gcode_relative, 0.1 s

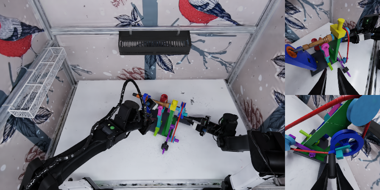R 336 -185 129, 56 81 -17, 63 -28 72, 18. L 281 26 231, 52 -68 -52, -79 -61 0, 25. Camera -126 71 876, 65 0 -76, -1 -100 0

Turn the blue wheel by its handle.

T1 G91 G1 X-0.2 Y0.2 Z-0.5 A0.0 B0.0 C0.0 S16.6
T2 G91 G1 X0.0 Y0.0 Z0.0 A0.0 B0.0 C0.0 S24.4
